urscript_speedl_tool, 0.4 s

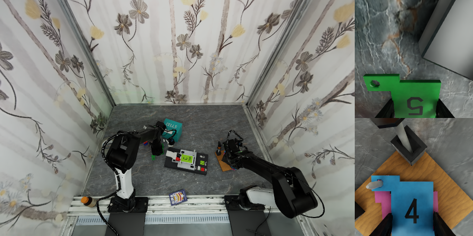R 336 879 369, 21 91 35, 85 1 -53, 53. L -131 895 442, 1 100 0, 25 0 -97, 54. Camera 908, 0 78 63, 100 0 0

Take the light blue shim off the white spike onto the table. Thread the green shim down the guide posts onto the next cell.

speedl(in_tool([0.067, -0.006, -0.136, 0.00, 0.00, 0.00]), a=5) # right
rq_move(129) # right
speedl(in_tool([0.020, 0.015, -0.156, -0.01, -0.01, 0.16]), a=5) # left
rq_move(121) # left
